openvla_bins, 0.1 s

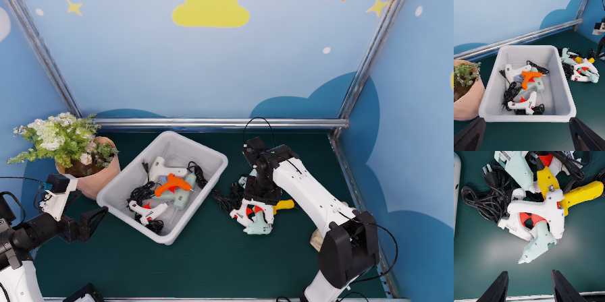R 101 154 831, -6 54 84, 98 19 -6, 48. L -334 127 641, 44 -31 84, 87 38 -32, 90. Camera 895, 1 -65 -76

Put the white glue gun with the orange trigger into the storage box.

137 132 132 127 127 124 134 128 128 128 128 128 128 255
